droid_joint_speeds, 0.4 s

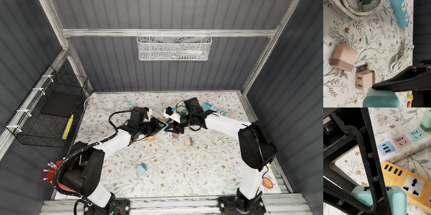R joints 28 109 74 -15 -44 -33, 352 23 145, 6 84 -54, 98 -14 -10, 40. L joints -24 91 52 3 32 -55, 351 47 153, 40 -76 -52, 1 -56 83, 26. Camera -114 66 874, 64 -2 -77, -3 -100 0

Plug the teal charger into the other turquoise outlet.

[0.00, 0.00, -0.02, 0.02, 0.00, 0.00, 0.30, 0.00, -0.01, -0.01, 0.00, 0.01, 0.00, 1.00]
